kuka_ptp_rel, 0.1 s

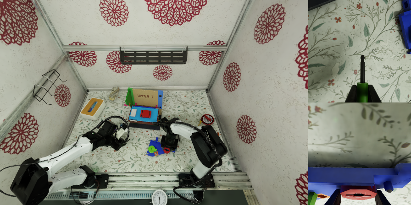R joints 32 95 53 -57 -13 48, 178 -148 30, -22 11 -97, -28 -96 -5, 42. L joints -32 67 36 -34 16 -1, 198 131 84, 23 -44 -87, -60 -77 24, 13. Camera -130 -64 879, 64 0 -77, -1 -100 0

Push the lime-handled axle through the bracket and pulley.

R: PTP_REL {A1 0.10, A2 0.06, A3 0.07, A4 0.01, A5 -0.02, A6 0.11}
R: GRIP(0.0)
L: PTP_REL {A1 -2.96, A2 2.49, A3 3.07, A4 -1.92, A5 -0.23, A6 -5.73}
L: GRIP(0.0)
